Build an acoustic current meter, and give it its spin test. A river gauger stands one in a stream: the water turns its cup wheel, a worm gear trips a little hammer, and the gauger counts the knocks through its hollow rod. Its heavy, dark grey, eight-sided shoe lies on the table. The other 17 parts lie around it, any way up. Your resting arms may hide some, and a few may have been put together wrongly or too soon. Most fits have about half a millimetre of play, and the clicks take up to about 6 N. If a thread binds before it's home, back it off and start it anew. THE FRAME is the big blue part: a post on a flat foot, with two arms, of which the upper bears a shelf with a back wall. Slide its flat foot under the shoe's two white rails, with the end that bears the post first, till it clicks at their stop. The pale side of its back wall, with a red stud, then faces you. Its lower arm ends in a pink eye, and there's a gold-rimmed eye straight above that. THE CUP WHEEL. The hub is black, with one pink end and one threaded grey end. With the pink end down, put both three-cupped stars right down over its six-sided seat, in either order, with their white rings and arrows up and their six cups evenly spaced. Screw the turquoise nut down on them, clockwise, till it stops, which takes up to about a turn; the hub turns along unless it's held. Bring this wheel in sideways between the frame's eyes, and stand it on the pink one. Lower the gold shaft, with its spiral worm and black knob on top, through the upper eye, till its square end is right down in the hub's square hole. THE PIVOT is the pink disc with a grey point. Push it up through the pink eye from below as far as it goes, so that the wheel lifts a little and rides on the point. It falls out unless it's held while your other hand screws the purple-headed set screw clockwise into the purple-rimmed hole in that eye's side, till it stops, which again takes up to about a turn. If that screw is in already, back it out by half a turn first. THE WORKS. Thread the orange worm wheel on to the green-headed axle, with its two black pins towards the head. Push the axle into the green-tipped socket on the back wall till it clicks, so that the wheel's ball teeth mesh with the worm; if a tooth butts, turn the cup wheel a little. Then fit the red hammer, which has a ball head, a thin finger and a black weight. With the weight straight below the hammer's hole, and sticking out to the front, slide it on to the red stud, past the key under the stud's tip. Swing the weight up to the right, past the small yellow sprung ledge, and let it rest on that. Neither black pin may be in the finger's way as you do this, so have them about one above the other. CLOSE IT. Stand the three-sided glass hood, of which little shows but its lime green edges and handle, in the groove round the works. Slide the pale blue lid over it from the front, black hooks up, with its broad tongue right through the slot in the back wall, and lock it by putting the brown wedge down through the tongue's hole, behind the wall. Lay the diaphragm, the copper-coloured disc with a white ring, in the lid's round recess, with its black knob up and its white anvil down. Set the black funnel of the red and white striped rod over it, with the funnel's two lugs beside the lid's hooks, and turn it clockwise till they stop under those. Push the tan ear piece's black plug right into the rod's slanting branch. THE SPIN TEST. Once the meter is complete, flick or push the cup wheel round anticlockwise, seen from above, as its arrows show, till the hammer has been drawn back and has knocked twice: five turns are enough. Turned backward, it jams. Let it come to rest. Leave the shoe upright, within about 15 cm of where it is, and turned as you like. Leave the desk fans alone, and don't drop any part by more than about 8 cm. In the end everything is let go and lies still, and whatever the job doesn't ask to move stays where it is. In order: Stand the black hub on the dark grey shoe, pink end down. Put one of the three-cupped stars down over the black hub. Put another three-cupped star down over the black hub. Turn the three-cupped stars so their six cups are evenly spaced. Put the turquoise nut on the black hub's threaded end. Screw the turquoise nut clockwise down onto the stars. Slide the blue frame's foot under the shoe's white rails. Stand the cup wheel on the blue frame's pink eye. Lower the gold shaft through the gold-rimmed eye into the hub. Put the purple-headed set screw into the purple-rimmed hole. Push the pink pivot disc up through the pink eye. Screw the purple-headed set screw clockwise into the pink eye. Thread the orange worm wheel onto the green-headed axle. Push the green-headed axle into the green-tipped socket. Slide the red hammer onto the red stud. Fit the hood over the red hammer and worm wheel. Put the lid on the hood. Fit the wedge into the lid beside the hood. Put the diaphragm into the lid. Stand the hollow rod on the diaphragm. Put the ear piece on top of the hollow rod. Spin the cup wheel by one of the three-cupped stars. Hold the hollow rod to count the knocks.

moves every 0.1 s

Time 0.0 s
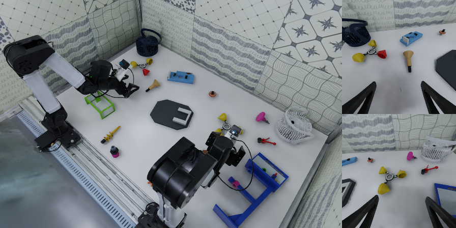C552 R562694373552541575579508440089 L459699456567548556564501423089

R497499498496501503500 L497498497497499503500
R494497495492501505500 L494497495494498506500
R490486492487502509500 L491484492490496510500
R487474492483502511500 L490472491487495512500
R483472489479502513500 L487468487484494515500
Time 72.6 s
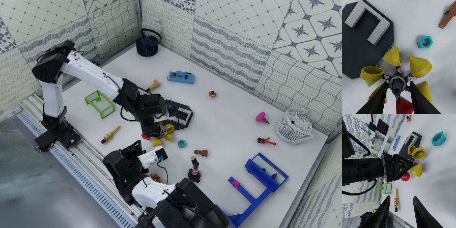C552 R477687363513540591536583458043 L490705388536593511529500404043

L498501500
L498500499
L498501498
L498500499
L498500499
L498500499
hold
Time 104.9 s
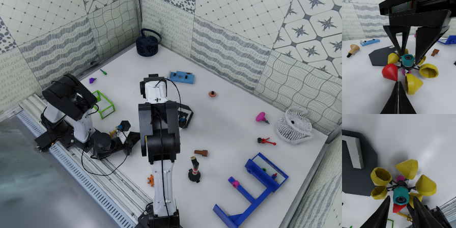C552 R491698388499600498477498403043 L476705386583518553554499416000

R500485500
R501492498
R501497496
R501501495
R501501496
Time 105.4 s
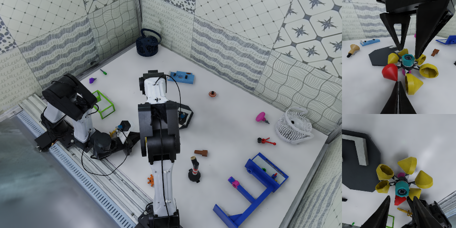C552 R491695389499600498477498403043 L476705386583518553554499416000

R501501497
R501501498
R501501499
hold
hold
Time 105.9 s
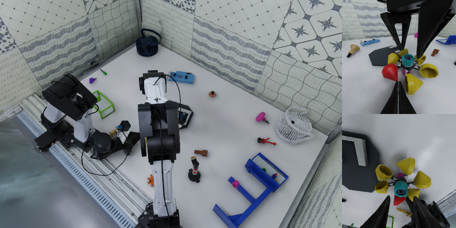C552 R491695388500600497477497403043 L476705386583518553554499416000

hold
R500502500
R500502500
R500502500
R500502500
R500502500500477501500
R500502500500455501500
R500502500500436501500
R500502500500426501500
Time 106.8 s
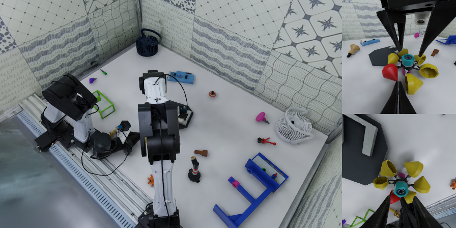C552 R491695388500600497515497401043 L476705386583518553554499416000

R500502500501421501500
R500502500501418501500
R500502500500417501500
R500502500500416501500
R500502500500416501500
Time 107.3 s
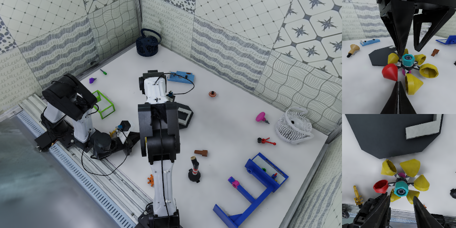C552 R489695388501600498590498456043 L476705386583518553554499416000

R499502500501416501500
R499502500501416501500
R498502500500416502500
R498502500500416502500
R498502500500415502500
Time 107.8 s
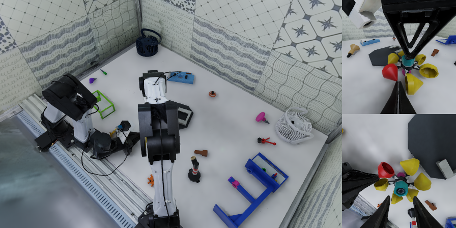C552 R490695386502600499587499550043 L476705386583518553554499416000

R498502500500438502500
R497502500500461502500
R497502500500479503500
R496502500500489503500
R496502500500493503500
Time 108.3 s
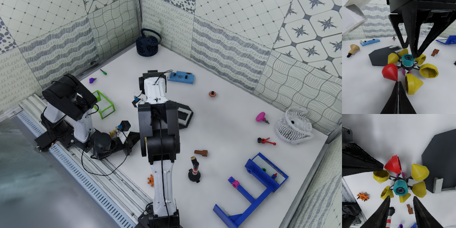C552 R490695386503600499559499581043 L476705386583518553554499416000

R496502500500496503500
R496502499500498503500
R496502500
R497502499
R498502499
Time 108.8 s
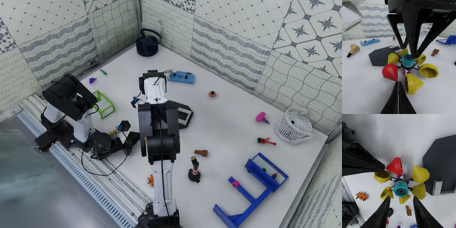C552 R489695386501600500556500583043 L476705386583518553554499416000

R499502498
hold
hold
hold
hold
R501500502501505499500
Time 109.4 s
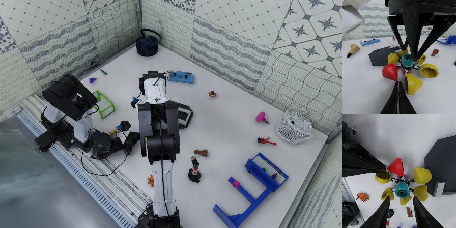C552 R489695386500600499557500582043 L476705386583518553554499416000

R501500503502510499500
R501501503502517498500
R501501502502522497500
R501500502502525497500
R501500501502527497500
